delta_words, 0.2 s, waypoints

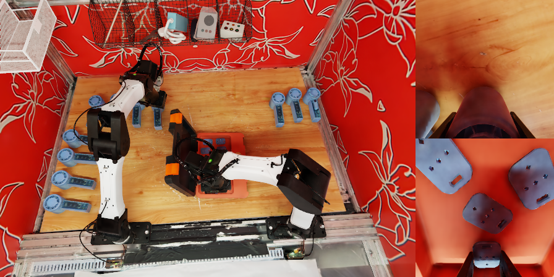R 26 863 247, 1 100 0, 100 -1 6, 27. L -223 844 622, 4 94 34, 98 3 -21, 58. Camera 888, 0 88 47, 100 0 0

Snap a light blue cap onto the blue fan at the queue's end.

R left 7 up 44 away 14 tipaway 5 ccw 5 tipleft 5 close 8 L left 2 up 56 near 14 ccw 1 close 41
